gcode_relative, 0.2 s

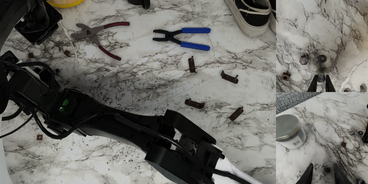R 328 308 49, 57 60 -56, 71 -70 -2, 35. L 469 276 22, 11 8 -99, 75 -66 3, 14. Camera -1 9 858, 35 2 -94, 1 -100 -1

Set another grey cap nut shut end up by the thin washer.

T1 G91 G1 X-0.2 Y-0.1 Z-3.3 A-0.1 B0.2 C0.0 S36.3
T2 G91 G1 X0.3 Y-0.2 Z0.0 A0.0 B0.0 C-0.2 S0.0
